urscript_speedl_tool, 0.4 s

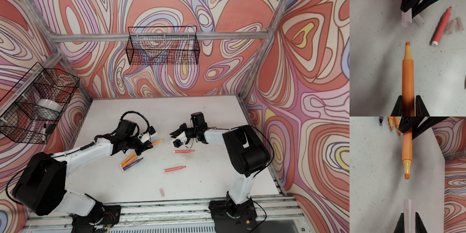R -19 709 441, -87 46 18, -31 -79 54, 14. L -137 710 379, 57 76 31, 50 -2 -87, 14. Camera 792, -1 78 63, 100 1 0

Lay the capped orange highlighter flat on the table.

speedl(in_tool([0.012, -0.002, 0.015, 0.00, 0.00, 0.00]), a=5) # right
rq_move(255) # right
speedl(in_tool([-0.002, 0.000, -0.001, 0.01, 0.00, -0.01]), a=5) # left
rq_move(255) # left
